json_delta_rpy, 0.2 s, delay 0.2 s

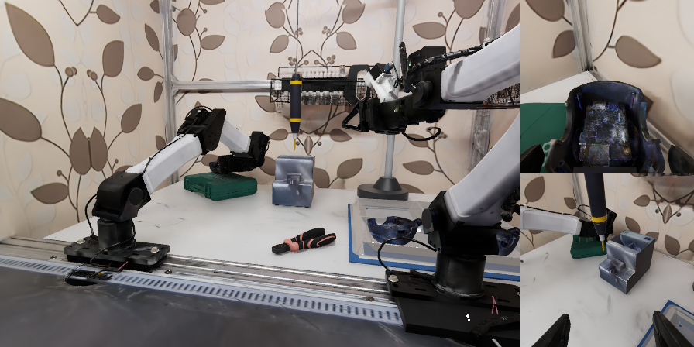R 275 -158 266, 70 68 -23, 68 -73 -8, 67. L 646 301 90, 55 79 -25, 82 -57 -2, 96. Camera -508 -114 287, 96 23 -18, 24 -97 0

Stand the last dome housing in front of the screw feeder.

{"right": {"position": {"x": 0.2, "y": 0.1, "z": 0.4}, "rotation": {"roll": 0.0, "pitch": -0.1, "yaw": -0.1}, "grip": 0.68}, "left": {"position": {"x": 0.2, "y": -0.1, "z": 0.7}, "rotation": {"roll": 0.0, "pitch": 0.4, "yaw": -0.1}, "grip": 1.00}}
